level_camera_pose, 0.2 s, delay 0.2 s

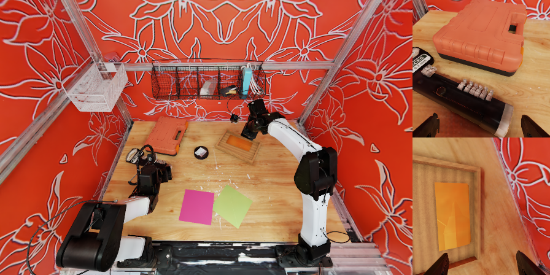R 212 633 594, -9 81 58, 43 -50 75, 68. L -240 713 413, -10 47 88, 99 -2 12, 87. Camera 790, -1 76 65, 100 1 0
R553658398491581558543450575068 L440678353490547588599498512087

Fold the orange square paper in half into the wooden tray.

done
